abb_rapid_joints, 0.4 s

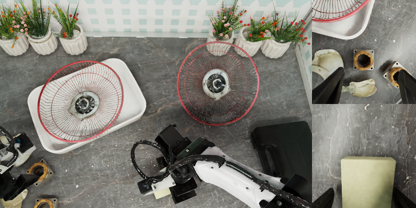R joints 40 105 63 -43 -15 -71, 220 -60 22, -11 24 -96, 93 37 -2, 87. L joints 23 71 53 -60 33 72, 244 313 138, 34 -43 -84, -78 -63 1, 74. Camera 72 1 867, 43 -3 -90, -2 -100 2
T_ROB_R: MoveAbsJ [40.5,105.0,62.6,-42.7,-14.7,-70.7], vmax, fine, tool0;
T_ROB_R: g_MoveTo 86.6;
T_ROB_L: MoveAbsJ [22.8,71.4,52.6,-60.4,32.9,72.2], vmax, fine, tool0;
T_ROB_L: g_MoveTo 73.8;

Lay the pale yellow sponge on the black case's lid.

T_ROB_R: MoveAbsJ [40.4,104.8,62.5,-42.3,-14.2,-70.2], vmax, fine, tool0;
T_ROB_R: g_MoveTo 77.9;
T_ROB_L: g_MoveTo 73.9;
